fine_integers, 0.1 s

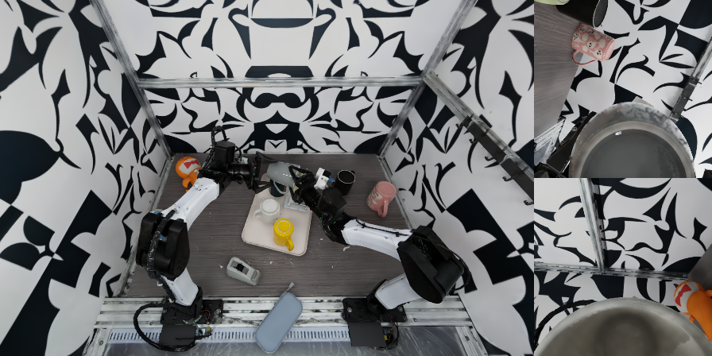R 379 -31 270, 82 57 6, 9 -3 -100, 80. L 388 36 273, 20 -95 -26, 41 -16 90, 90. Camera -126 63 885, 63 -1 -78, -1 -100 1
37851,-3101,26962,-14211,6730,-8314,7956,38841,3558,27297,17560,5247,-1165,9001

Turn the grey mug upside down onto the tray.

37851,-3101,26963,-14206,6738,-8305,3870,39168,2428,27464,17485,5211,-1046,9062
